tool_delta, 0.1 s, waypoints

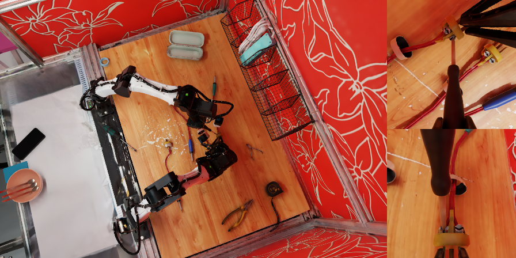R 126 1345 310, 14 54 83, 69 -65 31, 14. L 43 1287 367, 27 95 -16, -31 -7 -95, 18. Camera 1400, 1 97 26, 100 -1 0

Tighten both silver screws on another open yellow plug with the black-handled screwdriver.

R492507497497496499494 L490501474494501488487
